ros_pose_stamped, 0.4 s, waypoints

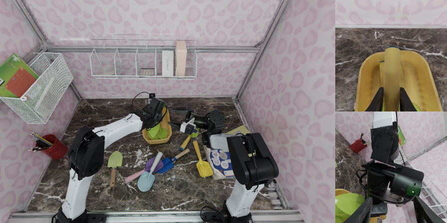R 371 -82 260, 16 98 11, 50 -17 85, 61. L 507 16 121, 75 1 -67, 1 -100 -1, 21. Camera -45 -59 803, 64 -1 -77, -1 -100 0
right_pose: {position: {x: 0.3714, y: -0.0821, z: 0.2596}, orientation: {x: -0.232, y: -0.627, z: -0.730, w: 0.143}}
right_gripper: {position: 0.0609}
left_pose: {position: {x: 0.5070, y: 0.0158, z: 0.1214}, orientation: {x: -0.913, y: -0.002, z: -0.408, w: 0.007}}
left_gripper: {position: 0.0207}

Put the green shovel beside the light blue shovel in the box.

right_pose: {position: {x: 0.3716, y: -0.0821, z: 0.2597}, orientation: {x: -0.231, y: -0.627, z: -0.730, w: 0.142}}
right_gripper: {position: 0.0622}
left_pose: {position: {x: 0.5135, y: 0.0143, z: 0.0728}, orientation: {x: -0.911, y: 0.000, z: -0.413, w: 0.001}}
left_gripper: {position: 0.0000}
